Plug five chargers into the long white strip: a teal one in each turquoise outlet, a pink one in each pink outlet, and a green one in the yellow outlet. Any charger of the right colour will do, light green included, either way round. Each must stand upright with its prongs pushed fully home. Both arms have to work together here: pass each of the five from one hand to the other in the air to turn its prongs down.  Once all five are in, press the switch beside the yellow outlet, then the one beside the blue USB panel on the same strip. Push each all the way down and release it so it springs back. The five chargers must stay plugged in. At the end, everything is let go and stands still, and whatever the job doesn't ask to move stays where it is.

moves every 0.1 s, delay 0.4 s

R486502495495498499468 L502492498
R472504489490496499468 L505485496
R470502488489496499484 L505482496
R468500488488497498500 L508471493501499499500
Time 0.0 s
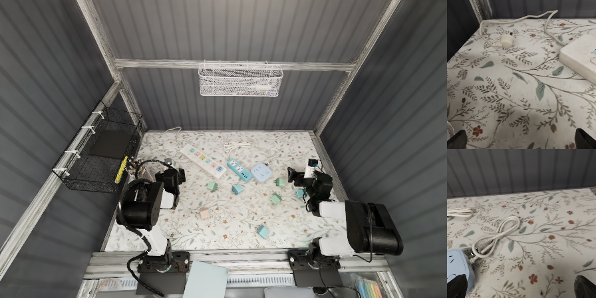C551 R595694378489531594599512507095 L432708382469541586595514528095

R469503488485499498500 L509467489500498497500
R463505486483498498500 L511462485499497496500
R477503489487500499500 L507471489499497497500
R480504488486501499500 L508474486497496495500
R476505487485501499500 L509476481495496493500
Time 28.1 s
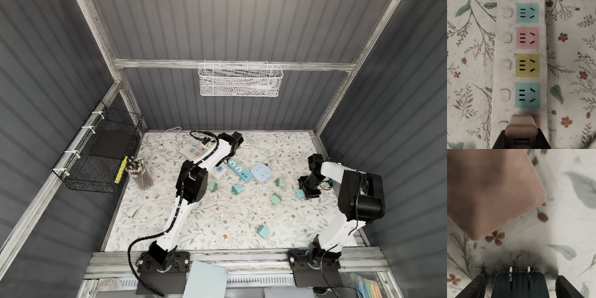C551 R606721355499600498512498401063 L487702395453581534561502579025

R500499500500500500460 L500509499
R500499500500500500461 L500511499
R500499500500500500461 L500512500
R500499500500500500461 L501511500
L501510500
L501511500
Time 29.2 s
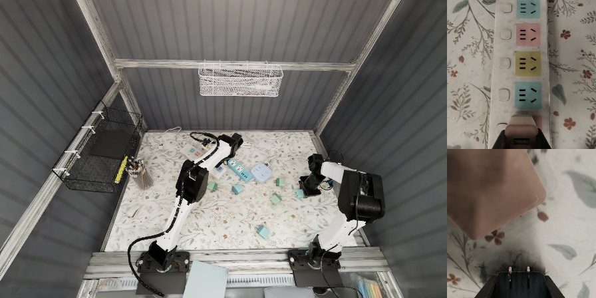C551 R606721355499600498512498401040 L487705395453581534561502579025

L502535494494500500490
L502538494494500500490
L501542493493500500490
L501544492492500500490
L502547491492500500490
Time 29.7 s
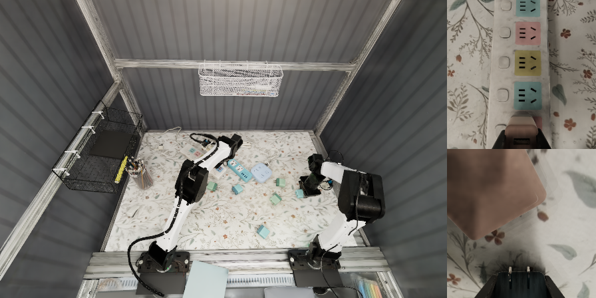C551 R606721355499600498512498401040 L487706395454581535561501579025

L502550491491500500490
L502552490491500500490
L502553490490500499490
L502553490490500499490
L501547492491499500490
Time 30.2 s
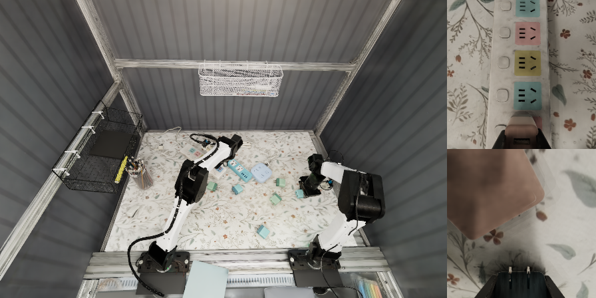C551 R606721354499600497512497401039 L487706395453581536562500579025

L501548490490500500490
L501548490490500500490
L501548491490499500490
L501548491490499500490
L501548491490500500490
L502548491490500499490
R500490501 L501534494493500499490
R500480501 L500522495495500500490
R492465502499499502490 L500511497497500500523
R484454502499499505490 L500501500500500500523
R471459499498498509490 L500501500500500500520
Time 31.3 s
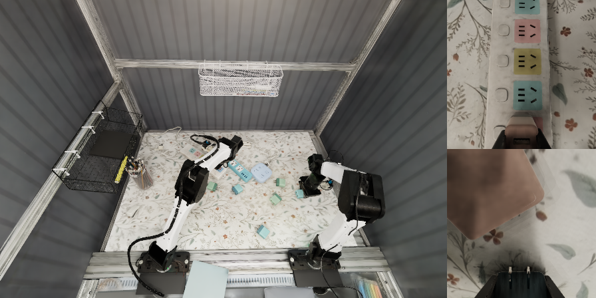C551 R606721354499600497512497401039 L487707395454581537562500579025

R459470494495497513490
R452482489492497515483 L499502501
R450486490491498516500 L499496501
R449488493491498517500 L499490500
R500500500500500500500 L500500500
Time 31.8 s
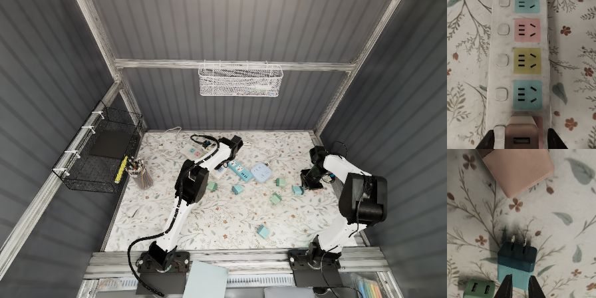C551 R600708357493600497516499401000 L487707395454581536562500579047

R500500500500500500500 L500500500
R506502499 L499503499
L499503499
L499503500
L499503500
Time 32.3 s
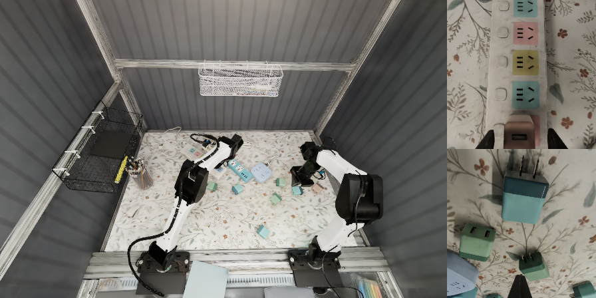C551 R589703357481598493519497402000 L487705396454581537562499579047

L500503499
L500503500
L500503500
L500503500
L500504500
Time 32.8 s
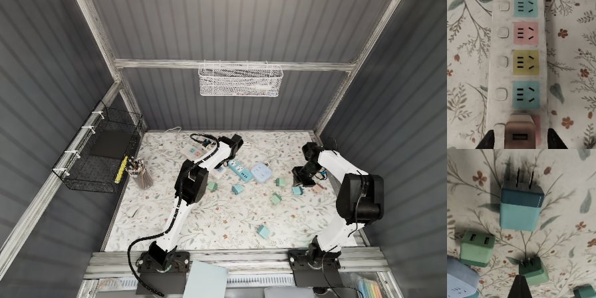C551 R589703357481598493520496402000 L487705395454581537562499579047

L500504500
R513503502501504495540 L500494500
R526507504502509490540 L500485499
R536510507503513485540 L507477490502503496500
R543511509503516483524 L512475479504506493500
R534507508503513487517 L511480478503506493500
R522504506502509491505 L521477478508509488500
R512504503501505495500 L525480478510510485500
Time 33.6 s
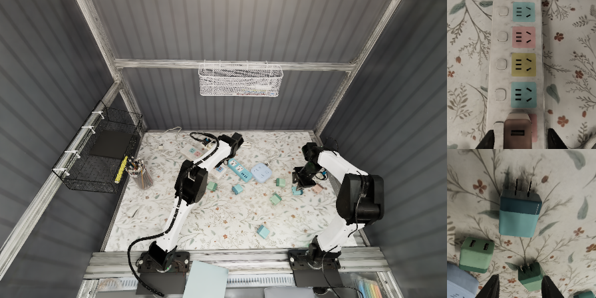C551 R593705357488599494516496401046 L488702396455581538562498578047

R507503502501504497500 L523489477508510486500
R505503501500503499500 L529486478510511484500
R504502501500503499500 L532484479512512482500
R503502501 L528487479510511484500
R503502501 L531484478511511483500
